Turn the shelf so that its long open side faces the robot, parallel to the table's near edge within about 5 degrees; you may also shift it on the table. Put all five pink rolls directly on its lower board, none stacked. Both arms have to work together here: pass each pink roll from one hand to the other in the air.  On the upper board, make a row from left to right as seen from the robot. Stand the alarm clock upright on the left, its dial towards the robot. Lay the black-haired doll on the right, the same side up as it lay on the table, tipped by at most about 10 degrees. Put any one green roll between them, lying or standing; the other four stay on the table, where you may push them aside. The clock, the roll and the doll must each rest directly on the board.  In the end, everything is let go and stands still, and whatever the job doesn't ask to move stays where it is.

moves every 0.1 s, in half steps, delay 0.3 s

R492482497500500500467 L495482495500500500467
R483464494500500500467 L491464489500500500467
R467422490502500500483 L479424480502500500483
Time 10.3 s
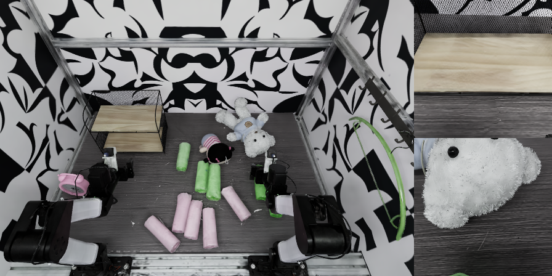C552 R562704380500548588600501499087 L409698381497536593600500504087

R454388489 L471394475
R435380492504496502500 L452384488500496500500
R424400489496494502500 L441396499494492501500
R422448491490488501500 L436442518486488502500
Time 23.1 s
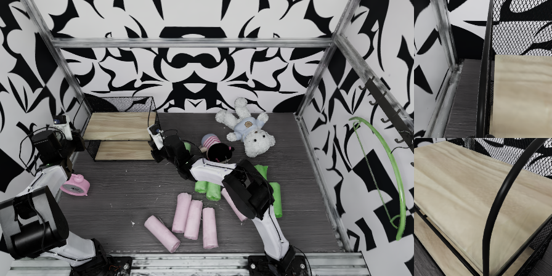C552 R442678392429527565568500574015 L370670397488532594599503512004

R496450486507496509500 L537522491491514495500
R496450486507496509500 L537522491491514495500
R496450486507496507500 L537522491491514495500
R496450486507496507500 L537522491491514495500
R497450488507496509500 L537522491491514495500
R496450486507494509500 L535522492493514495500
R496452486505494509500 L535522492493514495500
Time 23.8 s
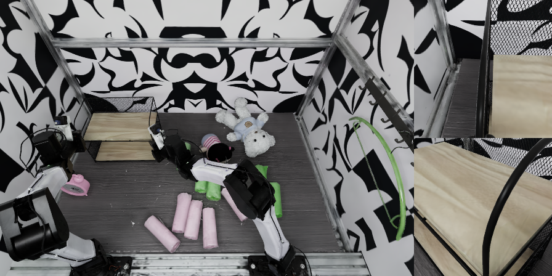C552 R442678392429527565568500573015 L371670396488532594599503511004

R494452485505494509500 L536520494493514495500
R494452485505494509500 L536522494493514495500
R494452485507494507500 L534520494493514495500
R494452485507494507500 L534522494493514495500
R494452485507494507500 L534520494493514495500
R494452485507494507500 L534520494493514495500
R494452485507494507500 L534520494493514495500
R494454487507494507500 L534522494493514495500
R493456489507494507500 L532520494493512495500
R491464491505494507500 L528520495493510495500
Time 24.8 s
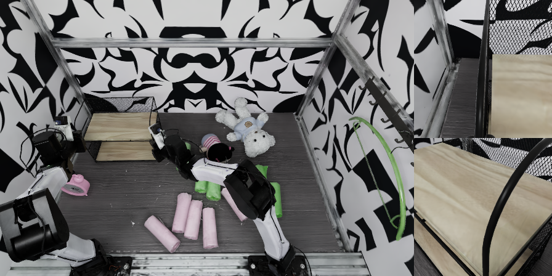C552 R443677392430527566568500573015 L371670396489533594599503511004

R491474491505494505500 L522520495493508495500
R489478491505496505500 L519520494493508495500
R489478491505496505500 L519520494493508495500
R489478493505496505521 L519520494493508495532
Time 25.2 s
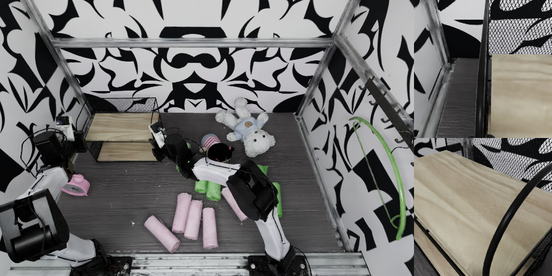C552 R443674391429526566568501573015 L373670396491533594600502508004

R489478493505496505521 L519520494493508495532
R494484497504498503511 L509516495496502497517
R503496506 L487504495
R503496506 L487504495498494498500
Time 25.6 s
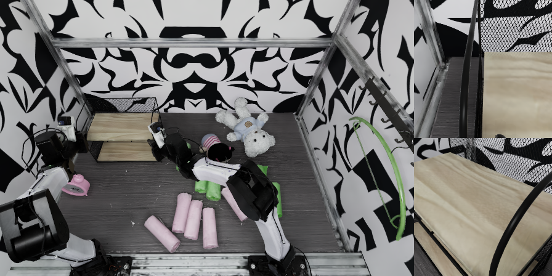C552 R442673390427524564566501575030 L376672396496534594600502504027

R503496506 L487504495500494498500
R519492492 L486496471500494498500
R535488476 L488488449500494498500
R556486461500504500534 L497478426500494498530
R567486456498506498534 L502468419500494500530
R571492457496508497517 L500462417502492502516
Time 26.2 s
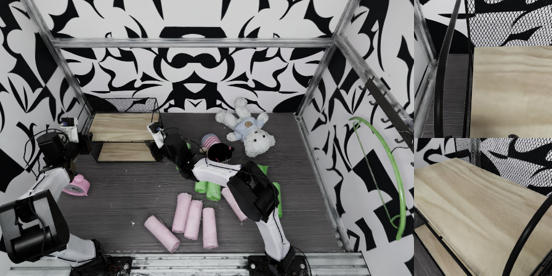C552 R443672388426523563565501576036 L378673394498535593600501502036

R551506476494510497500 L487472445502490502500
R552522484487514493500 L508490465500488502500
R561538489478520488500 L530506482498488500500
R578552480472524483500 L550512482498486500500
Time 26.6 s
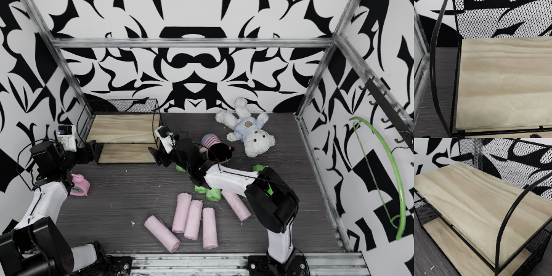C552 R452665379425522563565501576069 L383668382501535594600500499065

R569548490474524483500 L529496488502482502500
R571550491474526481500 L517490492504476503500
R575560491471528479500 L520492496504472503500
R587572485465530476500 L534498494504474502500
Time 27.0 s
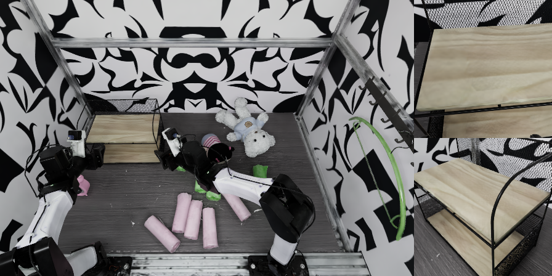C552 R459664374427525564567505574069 L395670377507537592600499493066

R575568491469528478500 L518494496504474502500
R576562493471528477500 L510490499506470501500
R581566490469530476500 L514490500506468501500
R591570485465532474500 L532492498506470501500
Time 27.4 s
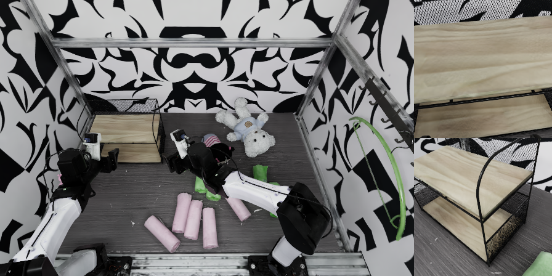C552 R467664370433534566572510568069 L408671375509538592600500490066

R581564490471528475500 L514488500508470499500
R583564490471528475500 L508488501508468499500
R587568487469530474500 L512488503508466499500
R597572482464532472500 L530488500510470499500
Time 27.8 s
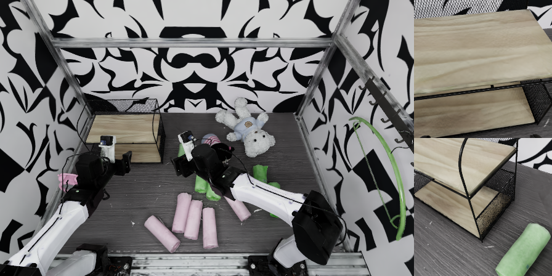C552 R475665366439543567578513562069 L420673373510539592599501489066

R587564489471530475500 L515490504508470499500
R591560489471530475500 L509488509510468499500
R593562487469530474500 L517484510512466497500
R601562482466532472500 L537480510514470496500
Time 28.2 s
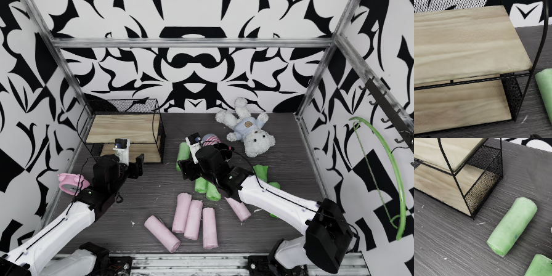C552 R483667362446553566582516555069 L432674371509540591599502489066

R589554485473528475500 L524468515515470494500
R589548483473528475500 L521458524517468492500
R593546483471530475500 L527452527519468490500
R600546480468532472500 L545460525517470492500
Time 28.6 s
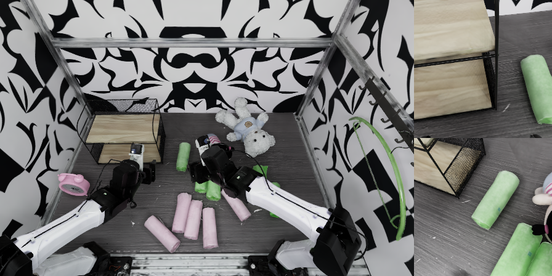C552 R492670359454563563587517546069 L443680368508544590599505489066

R587538485475528475500 L531464522515472492500
R586532482475528475500 L524476531507472491500
R592530479473528475500 L525488537499474492500
R602530476471530473500 L540502544493476493500
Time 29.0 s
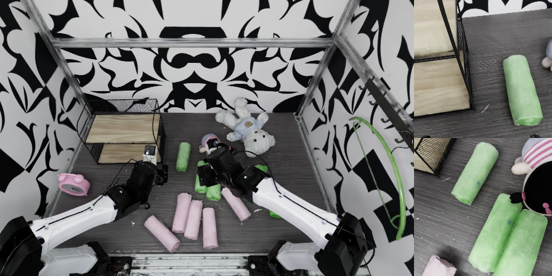C552 R501673355463572559592517536069 L454680367507544590599505490066

R586526482477526477500 L526502533496480497500
R589528473473526475500 L512514537488482497500
R597530466469526476500 L503520544482484498500
R601528466467528474500 L510522551479486496500
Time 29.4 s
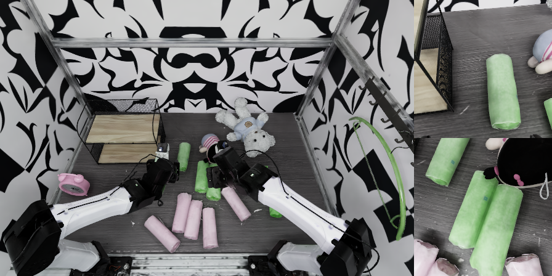C552 R510675352472580554595515526069 L463683370506549587600504492066

R596526464469526476500 L506528552477488497500
R584526464471522477500 L499528544480488498500
R577524467473520479500 L495522541482488500500
R567522470476516481500 L493516539486488500500
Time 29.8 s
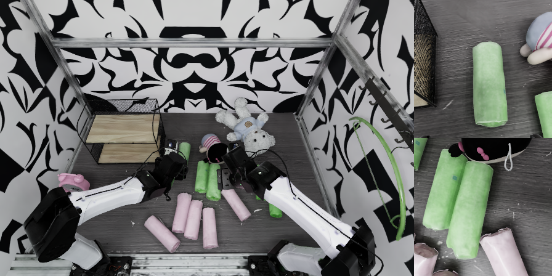C552 R521677349482586547598512516069 L469688374506559580600503491066

R559520475478514481500 L490512537490488499500
R550518478482512482500 L486506536496486498500
R546514482484512484500 L486502536498486500500
R544514483484510484500 L486500538500486500500
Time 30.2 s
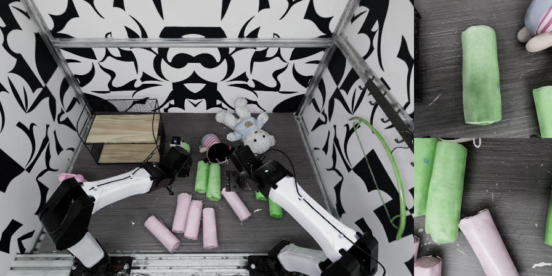C552 R528679345488590541599510508069 L471693376507569572599502488066

R544512485484510484500 L489498540500486500500
R542512485484510484500 L487500542500486500500
R540512485486510484500 L485500540500486502500
R537512488488508483500 L482496538502484502500
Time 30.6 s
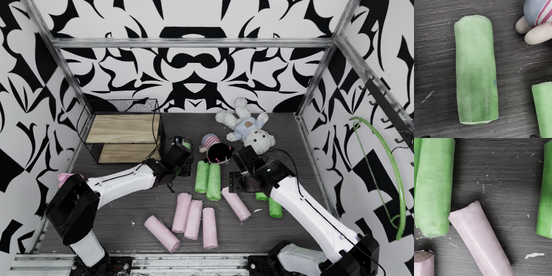C552 R531679344490592538600508505069 L472696377508574567599501487066

R533512488488508485500 L480492535504484502500
R533510490488508485500 L480490533506484501500
R531510490490508485500 L478488535508484501500
R531510490490506485500 L478488535510484501500
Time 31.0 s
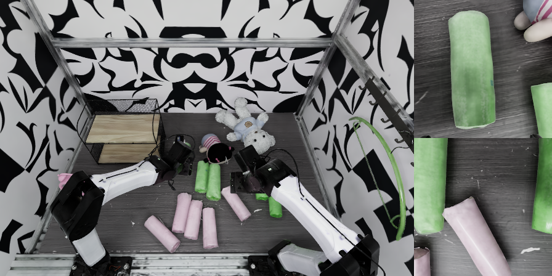C552 R533680343491593536600508504069 L473698378508577564599501486066

R529510492490506485500 L478486537510482501500
R529510492490506485500 L478486537510482501500
R529510492490506485500 L478486537510482501500
R529510492490506485500 L478486537510484501500
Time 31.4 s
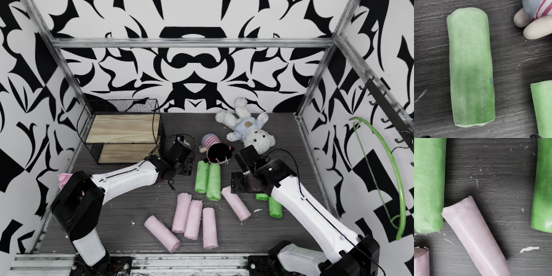C552 R533680343492593536600508503069 L473698378508577563599501486066

R529510492490506485500 L478486537510484501500
R527510493490506487500 L478486537510484501500
R522510495493504489500 L478486537510484501500
R514508496495502491500 L480486537510484501500
R508506497497502494500 L482486532510484503500
R506506499497502494500 L485488528510486503500
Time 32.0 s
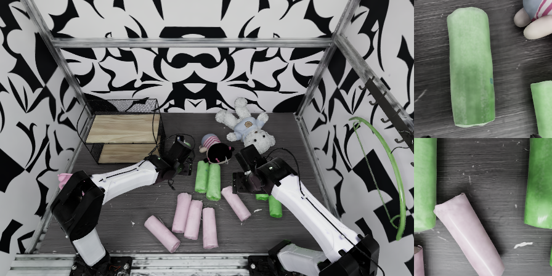C552 R535680342495594534600505501069 L473698378508577563599501486066

R506506499 L485488526510486503500
R506506499 L483488526510486503500
R504504500 L483488526510486503500
R504506500 L483488526510486503500
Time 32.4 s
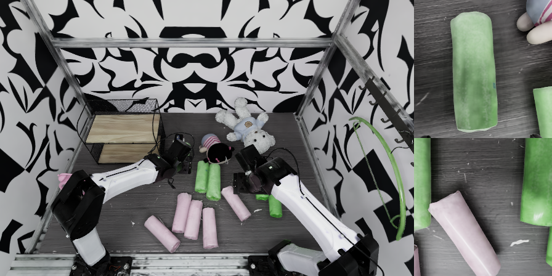C552 R536680342497594533600503501069 L473698379508577563599500487066

R504504500 L483488526510486503500
R504504500 L483488526510486503500
R504504500 L487488524508488503500
R504506502 L488490520508492501500
R504504502 L493492511506494501500
R504504500 L497496506
R502502500 L497498504
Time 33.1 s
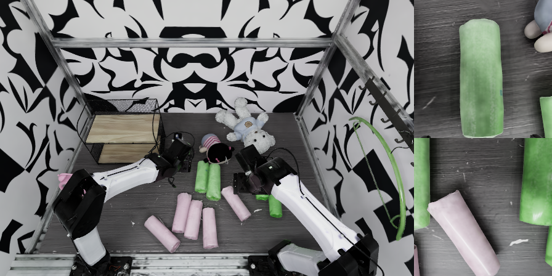C552 R536680342497594533600503501069 L471697381505576565600501491066

hold
hold
R504502502
R504504500 L502518516
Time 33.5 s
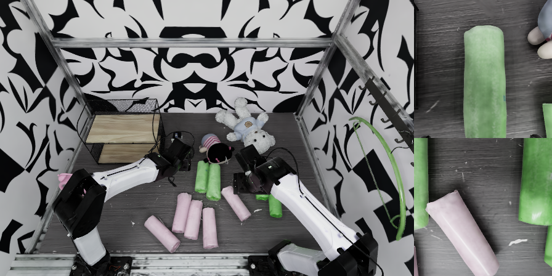C552 R536681342498595532600502500069 L471697382503575566600502493066

R502502500 L506536532
L505558540
L505568544
L506564534
L507562523
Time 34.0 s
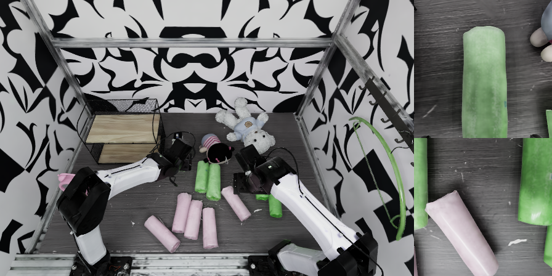C552 R536681342498595532600502500069 L471701384502575566600502494066

L508558513502504496500
L503564506500506496500
L500550498498506498460
L499534494498506498460
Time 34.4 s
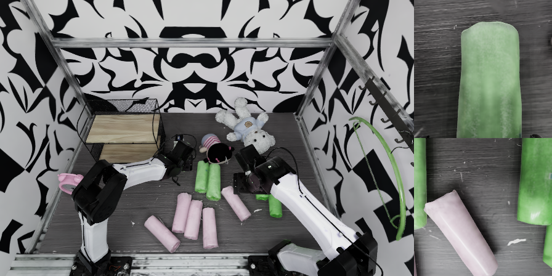C552 R537681342498595532600502500069 L471711390501574567600503496066

L501518492498506500460
L499518490496506500460
L499518488496506502460
L499518488494506503460
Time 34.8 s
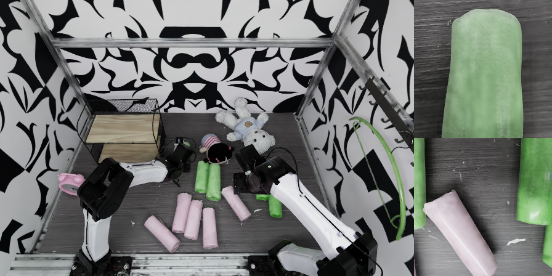C552 R537681342499595532600501500069 L471716391502573568600501496043

L498498486494504503490
L498478482494504503490
L499436476494504503490
L500392470496504500490
L499356456
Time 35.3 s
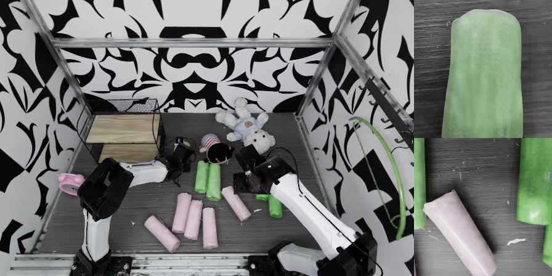C552 R537681342499595532600501500069 L471716391502573568600501496043

L502332447503502496490
L495342424504498498490
L483364405500494500490
L469384393496490502490
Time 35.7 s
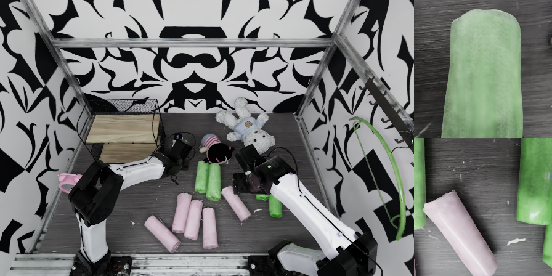C552 R537681342499595532600501500069 L470704388501575566600503496043

L463392390497488504490
L449390397498486504490
L434390401498484504490
L409414430498484504490
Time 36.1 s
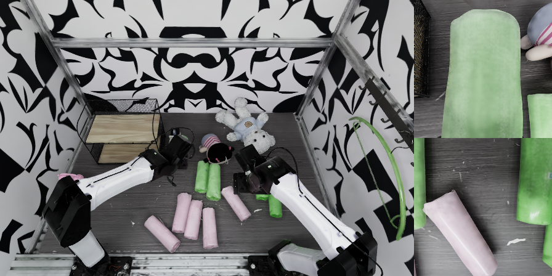C552 R537681342499595532600501500069 L471683375502574567600500496043

L394442454498484504490
L388466473498488504490
L387486485499490506490
L394498487497494506490
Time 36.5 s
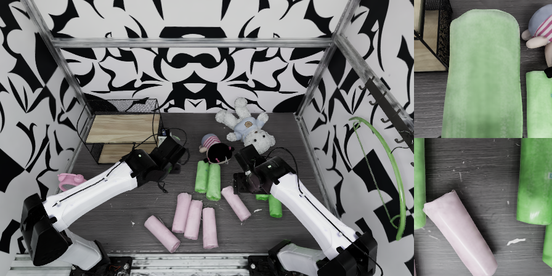C552 R537681342499595532600501500069 L464668363499574567600500501043

L402500490497500504490
L438500489496504502490
L443498495496506502490
L442498501498508500490
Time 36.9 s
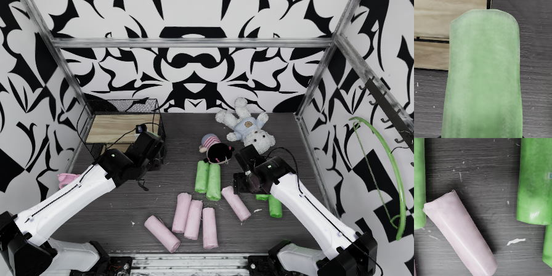C552 R537681342499595532600501500069 L446664363492573567599500512042

L424500505498506500490
L446498501500506500490
L462494517502510498490
L466498534502512498490
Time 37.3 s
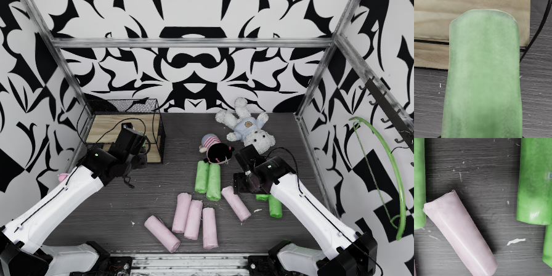C552 R537681342499595532600501500069 L434664364488575566599502515042

L450500550502510498490
L468500538502510498490
L486498550504514498490
L494490565507516495490
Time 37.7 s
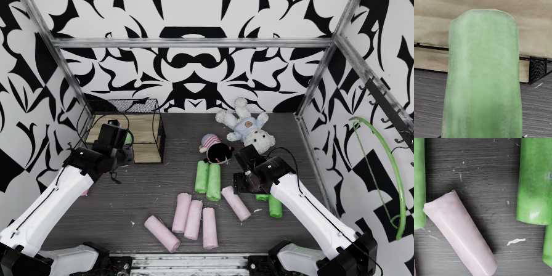C552 R537681342499595532600501500069 L423664367486575565598503518042

L486488584509514495490
L488482568512510497490
L494480567512512497490
L493478573512512497490
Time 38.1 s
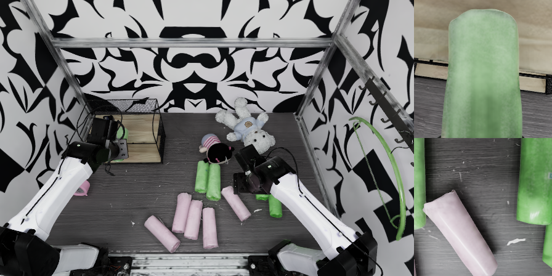C552 R537681342499595532600501500069 L416668375486577562598504518042

L484480588511510495490
L488484570510510497490
L493484561510510497490
L499480555510512497490
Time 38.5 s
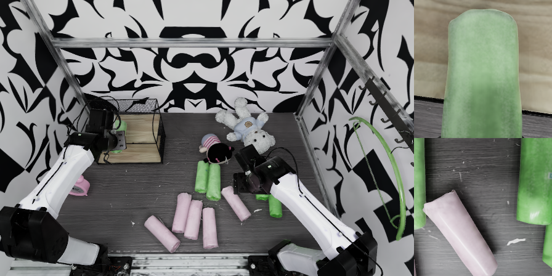C552 R537681342499595532600501500069 L412669385486577562598503517042

L495476561512510497490
L493480555510510497490
L498484547510510497490
L502482534510510497490
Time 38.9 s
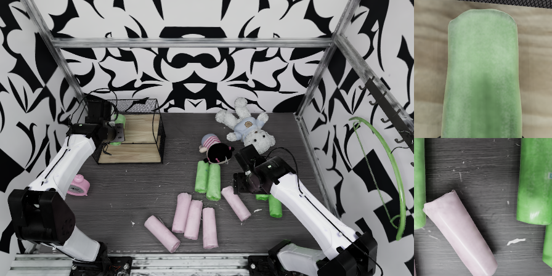C552 R537681342499595532600501500069 L409670395487577562599503517042

L504480530510508497490
L505478528510508497490
L504476530510508497490
L501480528508508499490
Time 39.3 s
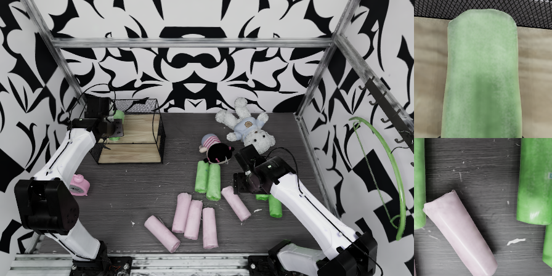C552 R537681342499595532600501500069 L406671400487577563599503516042

L501482528508508499490
L501482526508508499490
L504482520508508497490
L506480515508506497490
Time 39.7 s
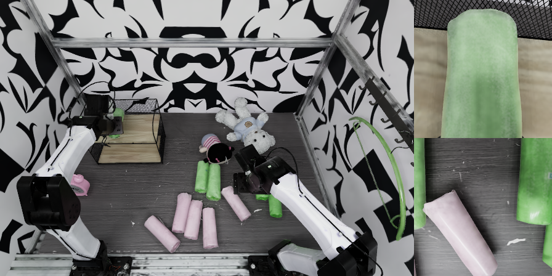C552 R537681342499595532600501500069 L405671403487576563599503516042

L509480511508506497490
L509478511508506497490
L509480511508506497490
L509480511508506497490
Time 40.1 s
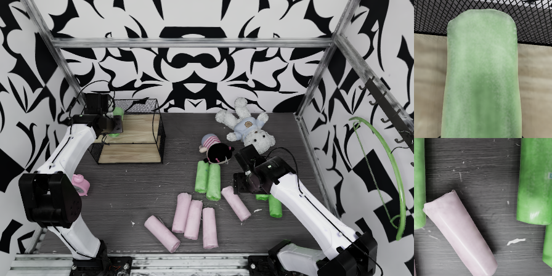C552 R537681342499595532600501500069 L405671405487576563599503516042

L509482509508508497490
L511482509508508497490
L511482509508508497490
L509482509508506497490
L509482509508506497490
L509482509508506497490
L509482509508506497490
L509482509508506497490
L509484509506506497490
L507484507506506499490
L502486504
L502490504
L500490502
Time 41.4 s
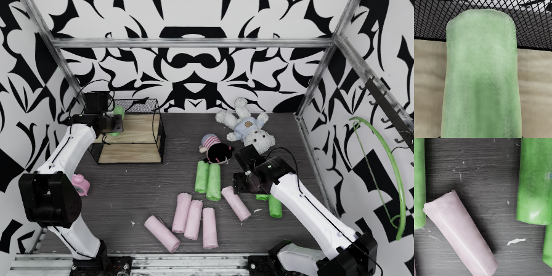C552 R537681342499595532600501500069 L405670406489576565599502514042

L500492500
L500492500
L500492500
L500492500
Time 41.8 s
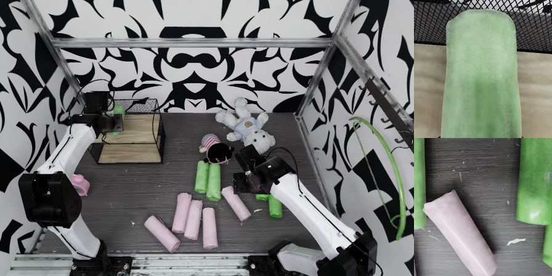C552 R537681342499595532600501500069 L406670406490575566599502513042

L500492500
L500492500
R494502499500498500500 L499504492502498500490
R487502495498496500500 L500516484
R473506489498492498500 L499528474500496500490
R460506483496488498500 L500532464500494500490
R443508477494484499500 L501512474504496500525
R434508474494482499500 L501508478500496500525
R424510469492480497500 L500506484498496500522
R421510465492478497500 L500506484
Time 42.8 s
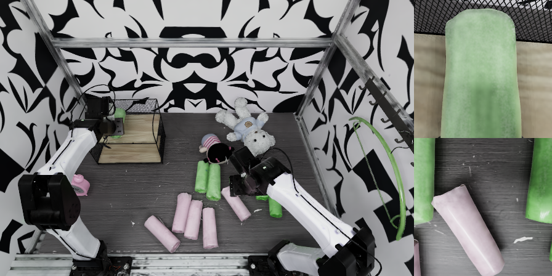C552 R532682340498595530600501506069 L406674405490574566599501513042

R421510465492480497500 L500486480
R423510465492480497500 L499464476
R427510466492480497500 L498438464498498504500
R432510468492482497500 L496414454501500508500
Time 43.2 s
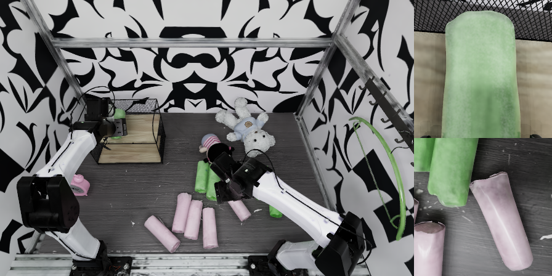C552 R519684335495597526598500519069 L406674404490573567599501514065

R446510472492486497500 L496420446501500510500
R442510467490484497500 L489456425503508522500
R433512464488480497500 L483494407504514534500
R420514457488476497500 L479526394505518544500
